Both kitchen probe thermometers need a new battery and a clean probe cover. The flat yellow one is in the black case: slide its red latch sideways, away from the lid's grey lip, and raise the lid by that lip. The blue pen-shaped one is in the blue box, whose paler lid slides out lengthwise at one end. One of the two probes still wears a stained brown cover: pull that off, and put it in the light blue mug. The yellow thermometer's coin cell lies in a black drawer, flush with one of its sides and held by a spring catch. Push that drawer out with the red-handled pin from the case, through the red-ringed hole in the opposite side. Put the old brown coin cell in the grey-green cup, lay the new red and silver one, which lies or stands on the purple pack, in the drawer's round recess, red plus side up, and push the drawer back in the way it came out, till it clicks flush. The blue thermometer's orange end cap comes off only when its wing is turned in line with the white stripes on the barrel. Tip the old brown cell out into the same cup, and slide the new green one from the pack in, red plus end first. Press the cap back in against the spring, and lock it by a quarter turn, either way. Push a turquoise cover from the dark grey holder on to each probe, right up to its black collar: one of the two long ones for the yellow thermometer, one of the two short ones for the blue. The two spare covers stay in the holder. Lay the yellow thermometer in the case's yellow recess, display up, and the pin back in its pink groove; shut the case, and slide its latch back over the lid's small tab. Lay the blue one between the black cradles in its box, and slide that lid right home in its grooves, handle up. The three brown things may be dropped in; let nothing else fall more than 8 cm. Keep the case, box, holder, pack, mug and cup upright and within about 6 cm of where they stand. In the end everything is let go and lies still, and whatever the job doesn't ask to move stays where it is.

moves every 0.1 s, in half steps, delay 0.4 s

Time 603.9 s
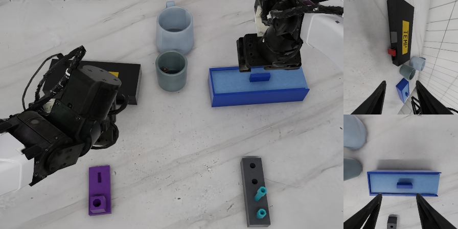C562 R547651360497596527600501505069 L472648332501572569505431572060

R509476500506500499500
R504484500
hold
R499508498
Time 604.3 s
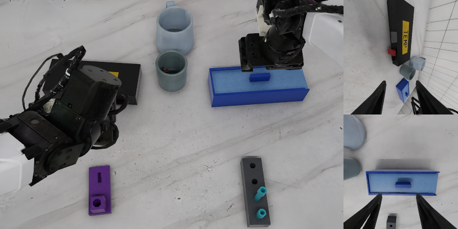C562 R549650360498596527600501504069 L472648332501572569505431572060

R499508498
R500508500
R502508499
R500508500
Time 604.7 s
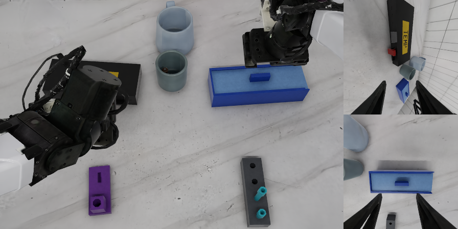C562 R549646360497595530600502505069 L472648332501572569505431572060

R500508500
R500508500
R502508499
R502508499
R502508499
R500508500
R500506500
R500506500
R500506500
R500506500
R502506499
R502506499
R500504500
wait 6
